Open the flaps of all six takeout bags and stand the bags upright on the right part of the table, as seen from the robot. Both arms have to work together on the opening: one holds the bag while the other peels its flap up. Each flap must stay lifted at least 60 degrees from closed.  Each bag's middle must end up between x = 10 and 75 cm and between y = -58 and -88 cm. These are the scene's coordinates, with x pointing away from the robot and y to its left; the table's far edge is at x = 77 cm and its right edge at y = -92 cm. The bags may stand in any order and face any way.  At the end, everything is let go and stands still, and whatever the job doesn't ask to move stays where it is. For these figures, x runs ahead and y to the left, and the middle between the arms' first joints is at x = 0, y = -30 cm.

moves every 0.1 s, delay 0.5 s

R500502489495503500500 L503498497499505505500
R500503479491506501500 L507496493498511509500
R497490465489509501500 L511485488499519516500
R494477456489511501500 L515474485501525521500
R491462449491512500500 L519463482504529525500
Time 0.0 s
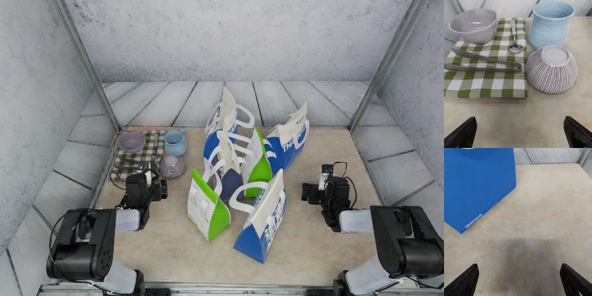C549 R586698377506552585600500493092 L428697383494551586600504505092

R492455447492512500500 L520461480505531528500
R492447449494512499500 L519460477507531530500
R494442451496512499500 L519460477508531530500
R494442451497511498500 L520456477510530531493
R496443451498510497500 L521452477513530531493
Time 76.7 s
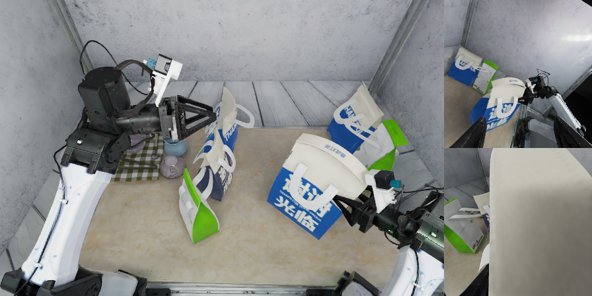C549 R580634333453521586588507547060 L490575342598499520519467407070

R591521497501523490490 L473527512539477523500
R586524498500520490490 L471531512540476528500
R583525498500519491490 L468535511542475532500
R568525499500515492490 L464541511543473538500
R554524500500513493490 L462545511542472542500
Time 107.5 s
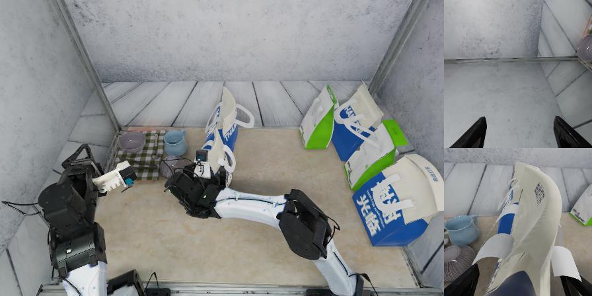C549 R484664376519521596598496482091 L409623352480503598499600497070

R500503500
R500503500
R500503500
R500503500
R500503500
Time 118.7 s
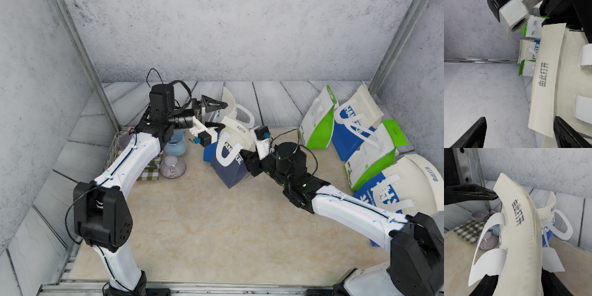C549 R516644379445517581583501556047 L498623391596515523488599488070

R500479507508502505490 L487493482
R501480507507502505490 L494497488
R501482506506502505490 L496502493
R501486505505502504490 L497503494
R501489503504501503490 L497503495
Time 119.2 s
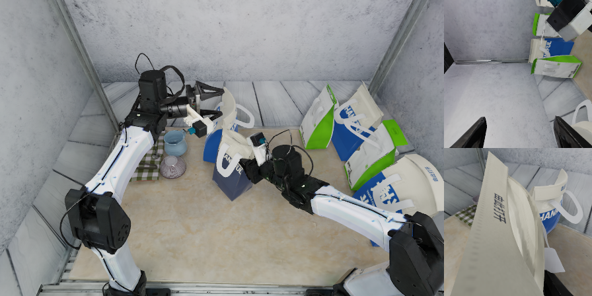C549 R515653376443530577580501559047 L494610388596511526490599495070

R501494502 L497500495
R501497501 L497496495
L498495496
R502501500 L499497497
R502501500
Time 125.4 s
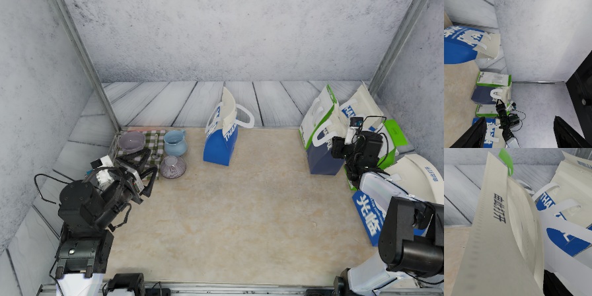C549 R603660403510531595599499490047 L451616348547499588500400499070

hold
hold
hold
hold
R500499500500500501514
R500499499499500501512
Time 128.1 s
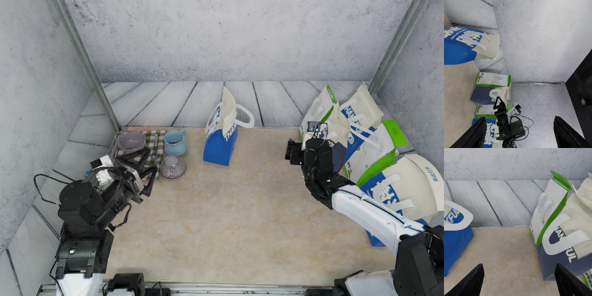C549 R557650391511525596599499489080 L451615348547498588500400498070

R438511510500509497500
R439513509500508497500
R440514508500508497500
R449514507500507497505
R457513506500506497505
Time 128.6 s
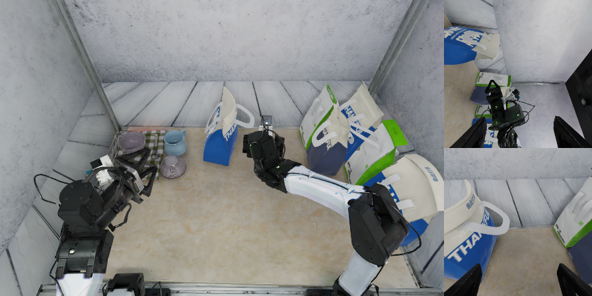C549 R524652399513525596599499487086 L451615348547498588500400498070

R472510504500506497500
R482507503500505498500
R495507501499505497500
R503507499499504496500
R507507498498504496500
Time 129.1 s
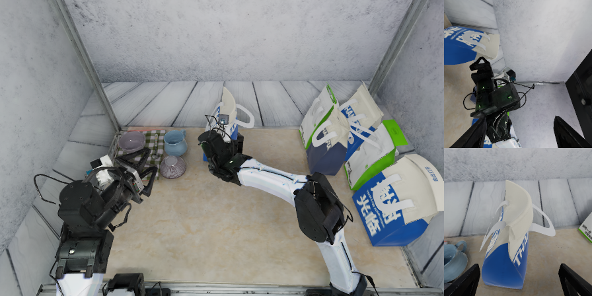C549 R494656404514522597599501486091 L451615348547498588500400498070

R507508498498504496500
R507508498498504496500
R507508498498504496500
R505507498498503497500
R503506499499502498500
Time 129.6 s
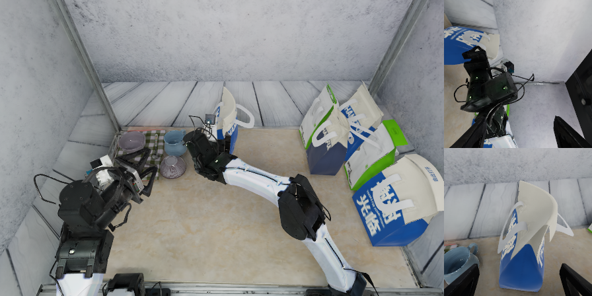C549 R487656406514521597599503485091 L451615348547498588500400498070

R501503499
hold
hold
hold
hold
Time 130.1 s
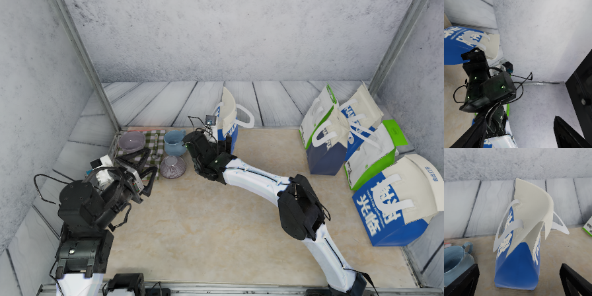C549 R489658405518522596598499482091 L451615348547498588500400498070

R499501505
R499502510
R501508523500499500500
R504513534
R508516539
R510515539
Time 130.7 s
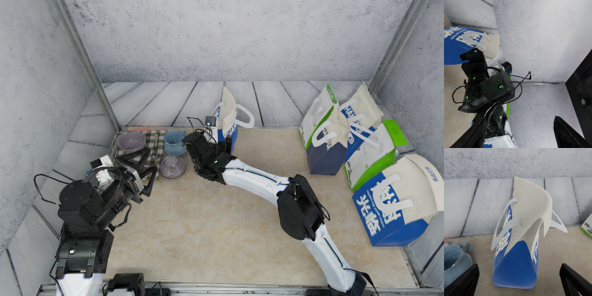C549 R489658405518522596598499481091 L451615348547498588500400498070

R506508530499498499500
R500501521
R498497513500497501500
R499499508500497500500
R499502506499497499500
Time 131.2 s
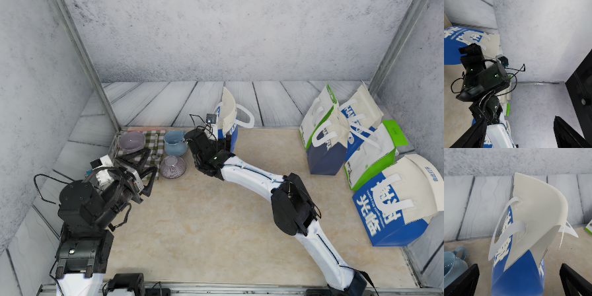C549 R491664415521522595598498479091 L451615348547498588500400498070

R498504504499497498500
R498503504499497499500
R498502504499497499500
R498501504499497499500
R499501503
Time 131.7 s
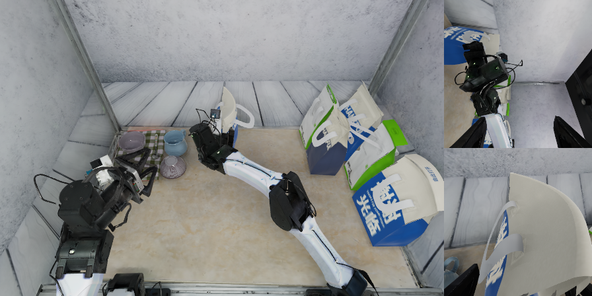C549 R492663420521521595598500478091 L451615348547498588500400498070

R500501503
R501500503
hold
hold
hold
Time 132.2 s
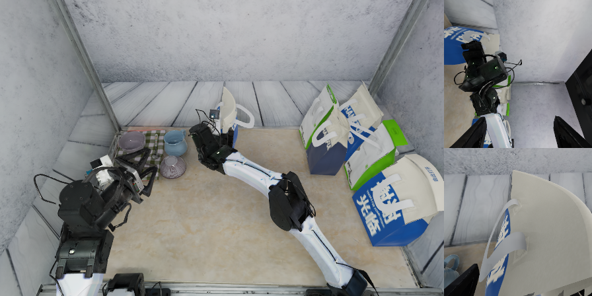C549 R491664421519522596598499480091 L451615348547498588500400498070

R499498499
R499498499
hold
hold
R500499499501500501473
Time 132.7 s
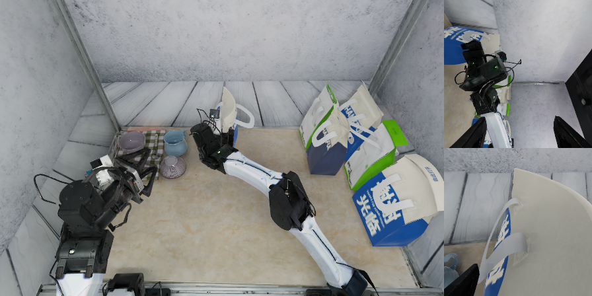C549 R491664421519522596598498481091 L451615348547498588500400498070

R500499499500500500473
R500499500500500500476
R501500499500500500490
R501500499500500500486
R501500499500500500491
R501501499499500499460
R501501499499500499460
R501501499499500499460
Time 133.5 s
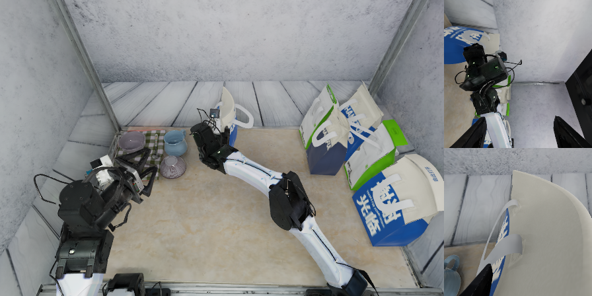C549 R491664421519522596598499481056 L451615348547498588500400498070

R501502499499500499460
R501501499499500499460
R501502499
R501501499
R501502499
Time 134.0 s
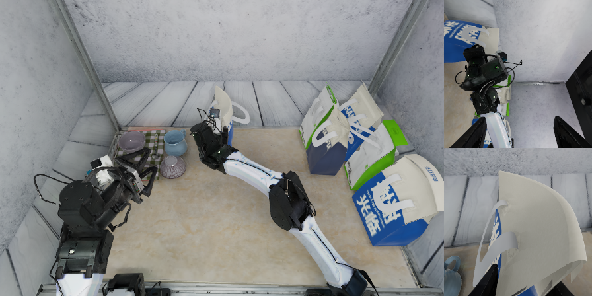C549 R491664422518521596598500481048 L451615348547498588500400498070

R501501499
R501502499
R501502499
R501501499
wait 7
R501498499498500497490 L501500499
R502495498496500496490 L502500498500501501500
R498474500500497499490 L504500501500504502500
R493454502504495503490 L507501503499507503500
R492441498508486506490 L508501507498509504500
R492428493512479510490 L508499509498510504500
R498429481512469511490 L507495507500509503500
R501419475514463513490 L507492504502509503500
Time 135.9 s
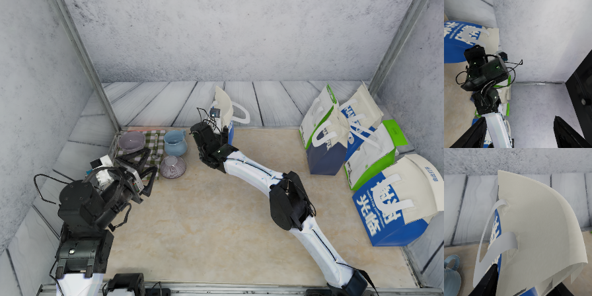C549 R492663421519524595598497481048 L451615348547498588500400498070

R507418462514454514490 L508491502502510503500
R509418453514447514490 L508489503503510504500
R514430441510443513490 L509490504503511504500
R516439434508441511490 L510492504503512504500
R517447425508441511490 L511493505503514504500
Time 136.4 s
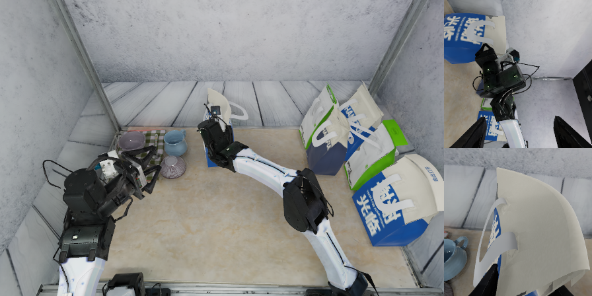C549 R495657414496531595599491507048 L454619352555505583503400504070

R517456418508440511490 L513493505503516504500
R520468413509442510490 L516493506504519504500
R523478411509444510490 L519494507504521504500
R525491411510449509490 L525496507505524504500
R526500412510454509490 L531496506505527504500
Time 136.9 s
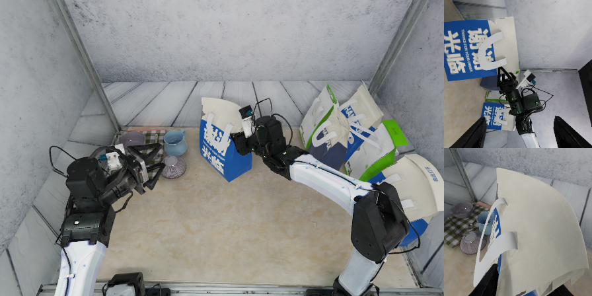C549 R513644393443533575580501560048 L457620356564509576507400506070

R523506418509461509490 L546497503506532503500
R522509423509467509490 L559500502506536501500
R515504444508476508490 L571506498504538500500
R510500461508483507490 L577508497503539499500
R503493480508489506490 L577506494503537498500
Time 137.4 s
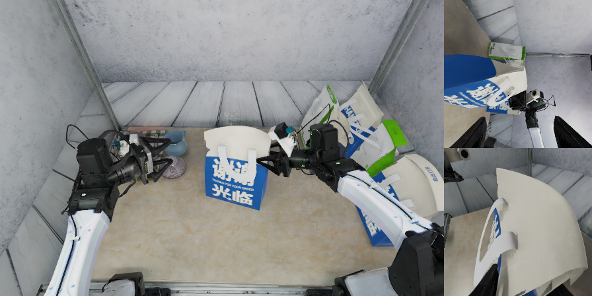C549 R529645365410529532536507593048 L463623362580513559512401507070

R500490491507493506490 L575506494502535497500
R499487498507495506490 L564505493502529497500
R498486502506497506490 L555504494501524497500
R498485503506497506490 L539500495501517497500
R498485504506497506490 L529497497501513497500
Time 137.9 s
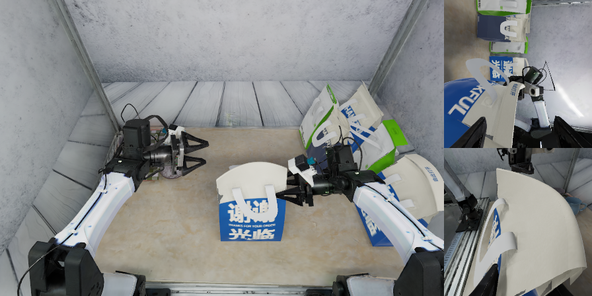C549 R537652346404527509512507599047 L493630363598515515515401503070

R498485504505497507490 L515495497501508497500
R498485504505498507490 L507494498501506498500
R498486505505498506490 L502495498501504498500
R498489505504499504490 L502495499501503498500
R499492504503499502490 L501497498500503499500
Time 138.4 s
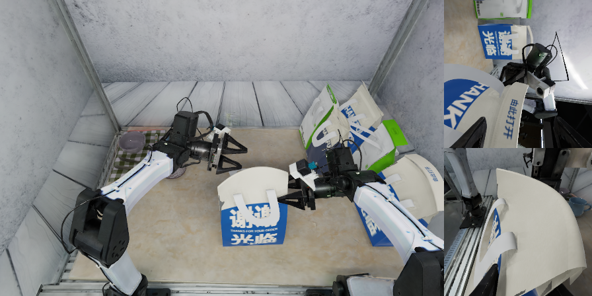C549 R537653345404527508510506599047 L515635361598514486514401501070

R499495504 L501498498500503499500
R500498503 L501498499
R500500501
hold
hold
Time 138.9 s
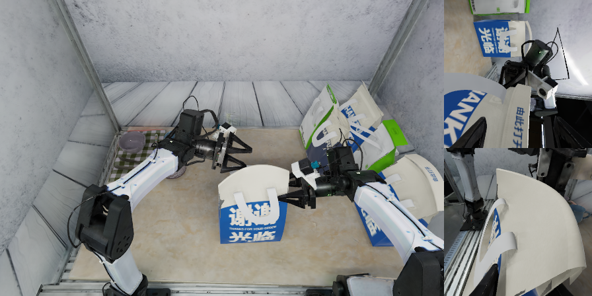C549 R537650345403522507507502600047 L516634361598513484513401499070

hold
hold
hold
hold
L499497490
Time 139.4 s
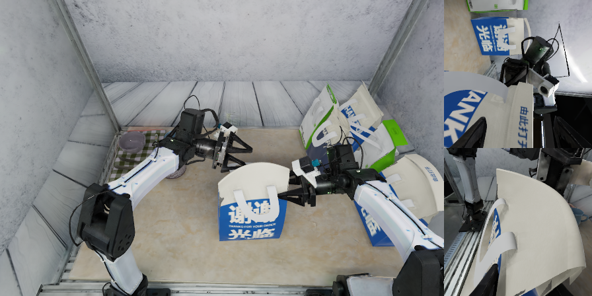C549 R537649346402521507507501600047 L516633361598512482512401499070

L497493481500498500500
L499493474
L501491470
L502486479502497499500
L501486488501497499500
L500483492
L500480492
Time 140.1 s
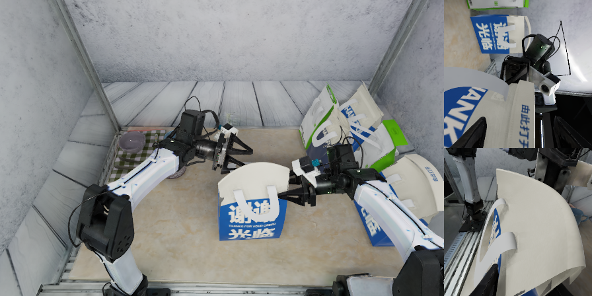C549 R537649346402521507507501600047 L516634357597513481513401500070

L500471492
L500463491
L499460491
L499460489
L499460487
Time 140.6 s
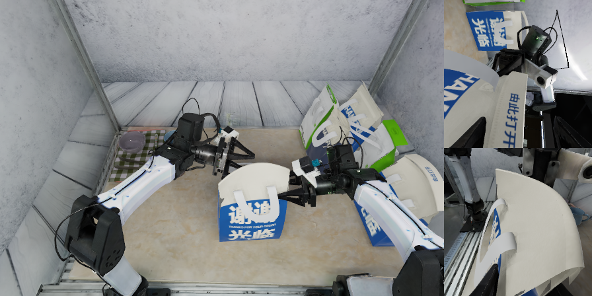C549 R537649345402521506507502600047 L517630353598512483512401499070

L499461488498499501500
L499465490497498502500
L499470493496498502500
L498479501495497503500
L498487510494497503500
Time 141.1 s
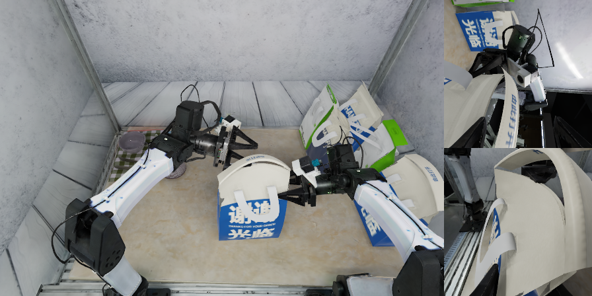C549 R537649346403521507507501600047 L518616351598511482511401496070

L495494523494497504500
L492498530494498503500
L491501524496498503500
L492505512496499502500
L496504500497500502500
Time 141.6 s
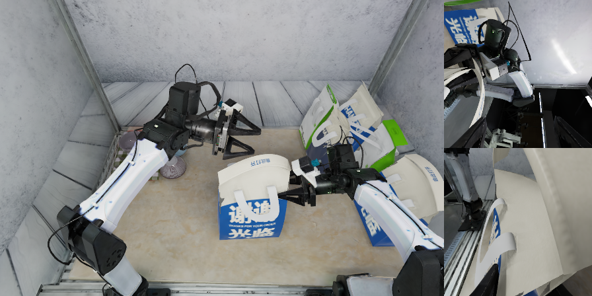C549 R537649346403522507508501600047 L518600348598510481509401494070

L497501498
L497500499
L497500500
L498500501
L498500501
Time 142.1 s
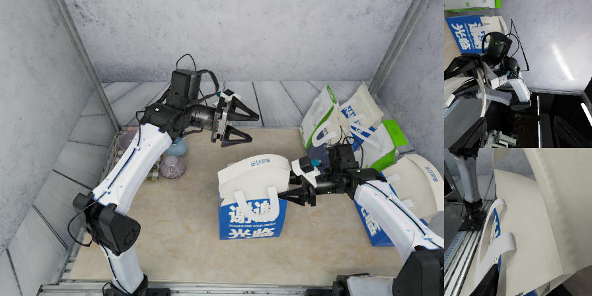C549 R537649346403522507508501600047 L517600357598512482512401499070

L498499501
hold
hold
hold
hold
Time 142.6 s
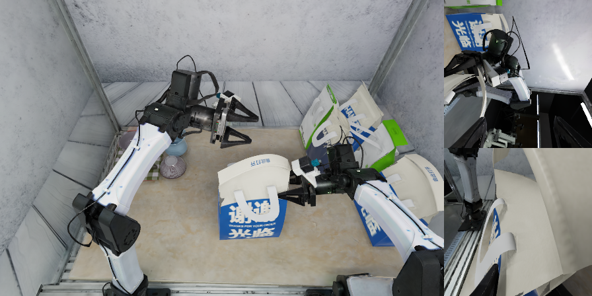C549 R537649346403522507508501600047 L516600356598513482513401499070

R504497501499503501490 L493494503501495499500
R507493504498507500490 L486489508501491499500
R518486504495515499490 L467477513503481499500
R526478503494521499490 L452465517506474498500
R541469505495531498490 L436460516508465497500
R551466507494539497490 L427460514510461497500
R560467509496546497490 L433475508507462497500
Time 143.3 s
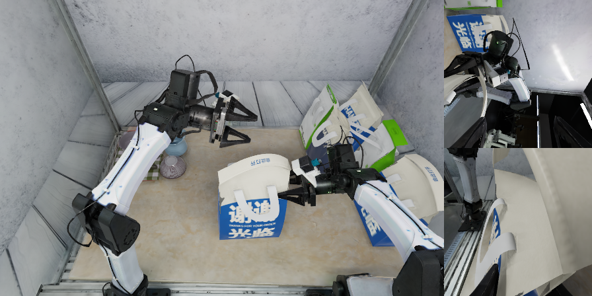C549 R537649347403522509510503599047 L515600358598512485512401500070

R565468510498549497490 L442488506506464496500
R570474512501551496490 L456506502502469496500
R574478513505551495490 L463515502500472496500
R580492512506552495490 L468517501500475496500
R584504510506554495490 L469518499500477495500
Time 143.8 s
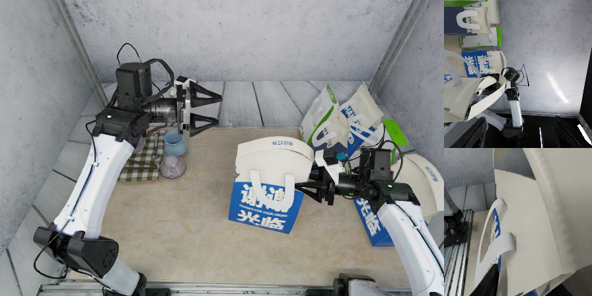C549 R554636346413522544546506588047 L489586362596509526511401493070

R586522508505554497490 L469519497501477495500
R588527507506553496490 L468520496501476494500
R580533507506547496490 L464525492501474493500
R571533507507541496490 L460530490501472493500
R548527506507528495490 L461532489501473493500
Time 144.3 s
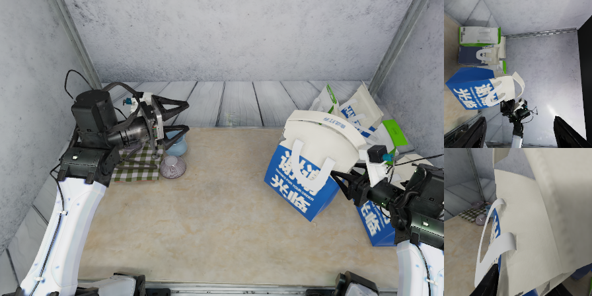C549 R580631346458521588590501543047 L474593359583507555510401497070

R531520505506518494490 L464530489502475493500
R519510504507510493490 L471524494502480494500
R513505503507507493490 L476520497502484495500
R510502502506505494490 L482512500502488496500
R510499501505505494490 L485511502501490497500
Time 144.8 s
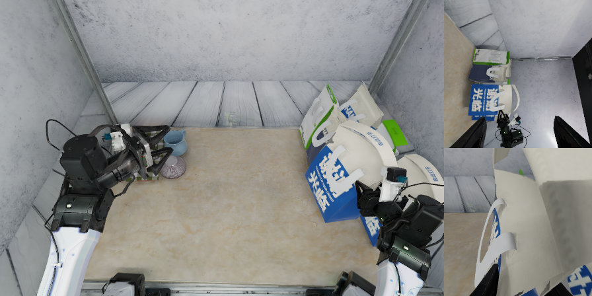C549 R602653347504525597600504494047 L461606352565504576505400501070

R509500500503505495490 L489506501501492497500
R507504498501505497490 L491504501501494497500
R507502498501505497490 L493502502501495498500
R508498499502505496490 L494502504501496498500
R508498500501505497490 L495501504501496498500
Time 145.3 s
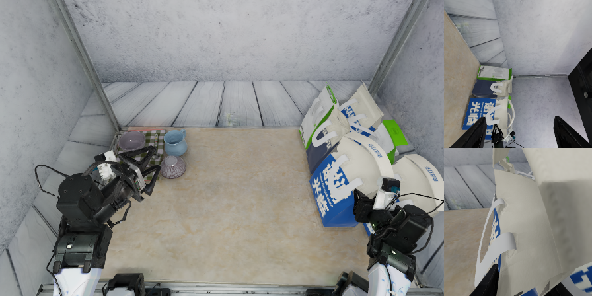C549 R605662347509525596599504490047 L454614347552500586502400499070

R508498500501505497490 L495501504501497498500
R509498499501505497490 L495501504501497498500
R508498500501505497490 L496500503501497498500
R507497500501504497490 L497500502501497498500
R506497500501504497490 L498498501
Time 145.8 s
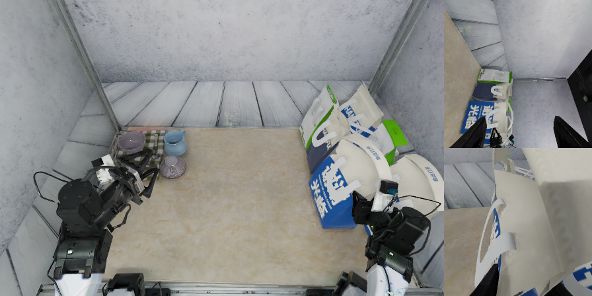C549 R604664347509525596599504490047 L452615347549500587501400499070

R505498500501503497490
R503498500
R502498500
R501498500 L502502500
L502502500
hold
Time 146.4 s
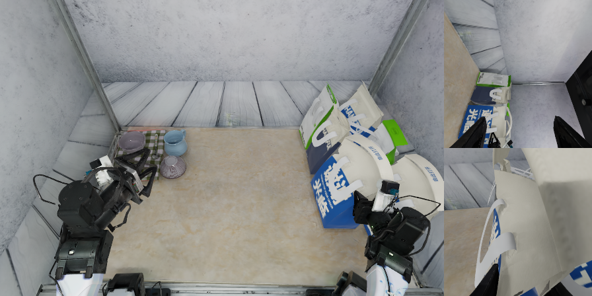C549 R606664347512525596599504486046 L451615348546498589500400498070

hold
hold
hold
hold
R498499500500499501514
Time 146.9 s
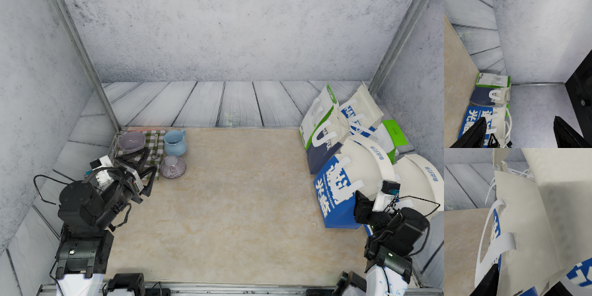C549 R606663347514524596599502485046 L451615348546498589499400498070

R498499500499499501512
R498495500499499501533
R498491499499498502522
R495490497499497503512
R492489494500496503500
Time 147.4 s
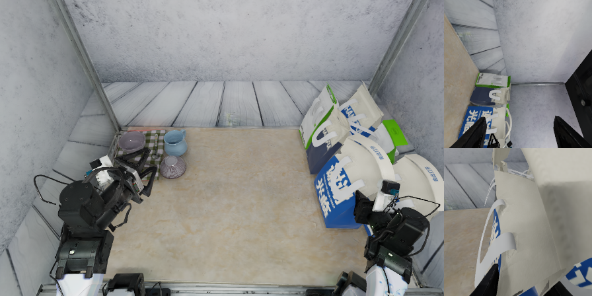C549 R606663347514524596599502485047 L451615348546498589499400498070

R486491486501493504500
R480492479502490505500
R478488469504490505500
R475485463506489505500
R481484466505492504500
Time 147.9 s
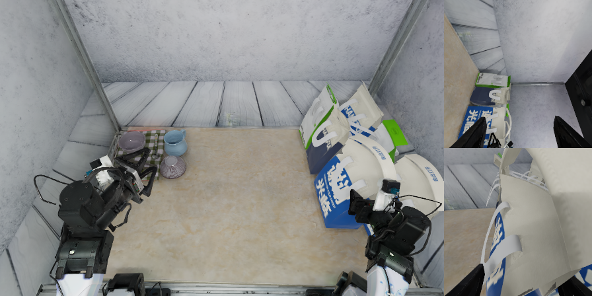C549 R606661346513524596599501487079 L451615348546498589499400498070

R484483471505494504500
R487482482503495504500
R489479489502497504500
R490479495501496503500
R494481498501498504500
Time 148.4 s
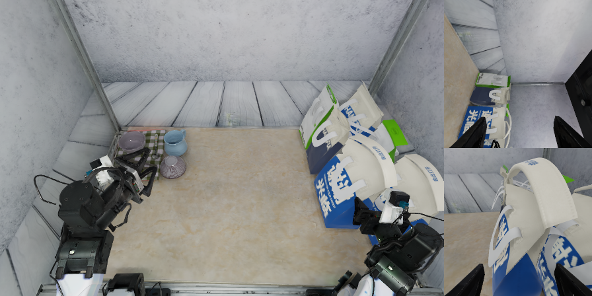C549 R605656334514516598599500486079 L451615348546498589499400498070

R497490499500498505500
R496496499500498506500
R495498500500498506500
R495499500500498506500
R495498500500498505500
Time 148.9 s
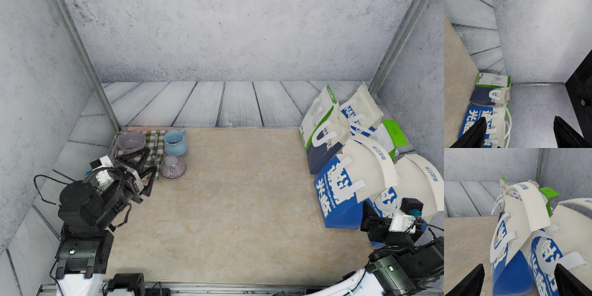C549 R605648329516513598599497485079 L451615348546498589499400498070

R495498499500499505500
R496498500500499505500
R496499500500499504500
hold
hold
